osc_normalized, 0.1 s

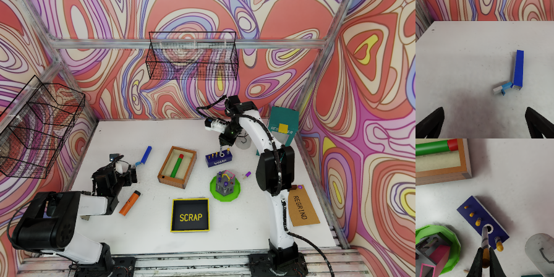R 456 -132 142, 13 32 -94, 91 -42 -1, 9. L 375 313 68, 89 7 -46, 6 -100 -4, 90. Camera -124 -49 874, 64 -2 -77, -3 -100 0

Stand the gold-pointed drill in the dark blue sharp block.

[-0.002, -0.002, -0.002, 0.000, 0.000, 0.000, 1.00, 0.000, 0.000, 0.000, 0.000, 0.000, 0.000, -1.00]
